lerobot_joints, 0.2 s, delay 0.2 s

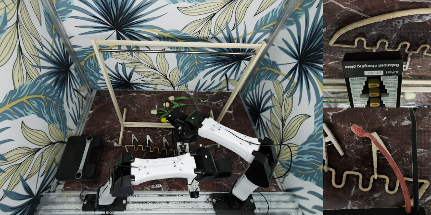R joints 49 97 86 -69 11 44, 256 -64 161, 24 0 -97, 6 -100 1, 67. L joints -84 117 115 -88 -30 92, 127 -71 193, 48 5 -87, -7 100 2, 92. Camera -109 60 881, 62 -2 -79, -1 -100 2
{"right_j1.pos": 48.7, "right_j2.pos": 97.3, "right_j3.pos": 86.2, "right_j4.pos": -68.5, "right_j5.pos": 11.4, "right_j6.pos": 43.6, "right_grip.pos": 72, "left_j1.pos": -84.1, "left_j2.pos": 116.7, "left_j3.pos": 115.2, "left_j4.pos": -88.3, "left_j5.pos": -29.9, "left_j6.pos": 91.9, "left_grip.pos": 99}

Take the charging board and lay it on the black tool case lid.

{"right_j1.pos": 48.7, "right_j2.pos": 97.3, "right_j3.pos": 86.2, "right_j4.pos": -68.5, "right_j5.pos": 11.4, "right_j6.pos": 43.6, "right_grip.pos": 28, "left_j1.pos": -80.6, "left_j2.pos": 115.8, "left_j3.pos": 104.5, "left_j4.pos": -73.1, "left_j5.pos": -29.8, "left_j6.pos": 96.2, "left_grip.pos": 100}
